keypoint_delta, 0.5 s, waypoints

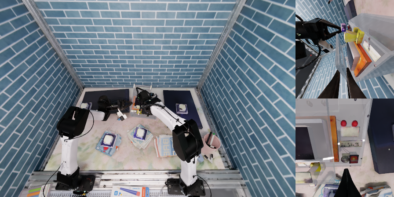R 22 681 451, 6 89 46, 99 0 -13, 0. L -120 661 503, 98 -1 19, -8 90 43, 16. Camera 800, 1 77 64, 100 -1 0

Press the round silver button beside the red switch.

R499517512501502496501501496 L501525500499501496499508502
